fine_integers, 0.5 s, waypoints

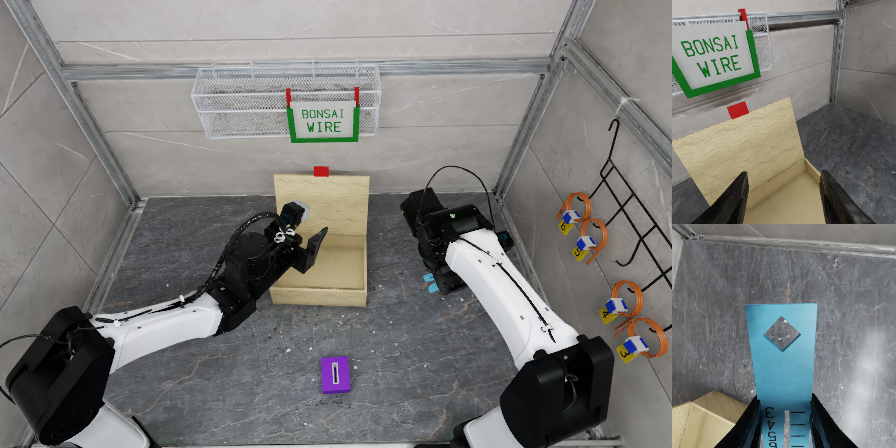R 300 -296 227, 29 -40 -87, -95 -26 -20, 38. L 393 -8 273, 82 -56 -10, -57 -81 -12, 56. Camera -129 -58 885, 65 0 -76, -1 -100 -1
30024,-29565,22735,22693,-18231,7500,3753,39310,-821,27289,19814,-7432,18652,5626

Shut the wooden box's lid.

28328,-45567,24813,16107,-15133,11114,0,49135,-1790,29635,26243,-1002,16938,5686
